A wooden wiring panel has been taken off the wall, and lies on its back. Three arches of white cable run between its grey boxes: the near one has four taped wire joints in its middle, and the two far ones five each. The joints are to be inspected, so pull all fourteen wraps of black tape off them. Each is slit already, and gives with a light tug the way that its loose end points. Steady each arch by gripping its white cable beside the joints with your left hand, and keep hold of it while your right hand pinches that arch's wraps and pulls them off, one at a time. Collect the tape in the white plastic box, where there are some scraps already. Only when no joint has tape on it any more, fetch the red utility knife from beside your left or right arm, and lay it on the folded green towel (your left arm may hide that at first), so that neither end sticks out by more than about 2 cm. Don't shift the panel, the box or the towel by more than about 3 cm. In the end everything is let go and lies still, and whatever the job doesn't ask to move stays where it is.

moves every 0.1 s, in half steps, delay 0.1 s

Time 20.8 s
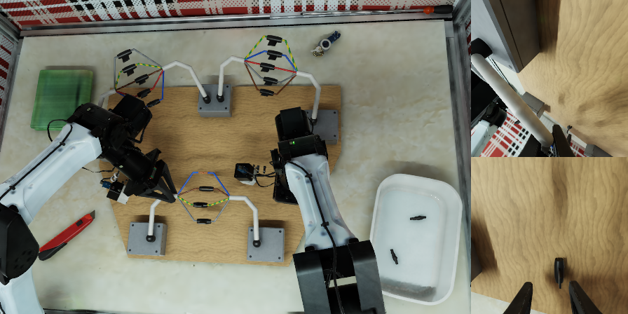C573 R496730291483599497513505599035 L437720288551571452506553585010

R496516508
R496516506
R494516506
R496514506
R496508506
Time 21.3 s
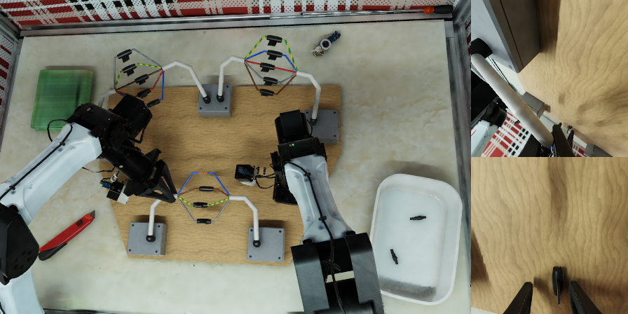C573 R496733292483599498513504599035 L437720288551571452506553585010

R498502504
R498500504
hold
hold
hold
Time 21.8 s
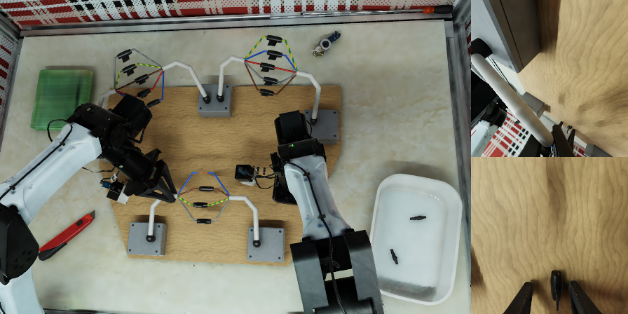C573 R496734292483599498513504599035 L437720288551571452506553585010

R498498502500500500465
R498498500500500500464
R498498500500500500486
R500498502500500500490
R500498502500500500490
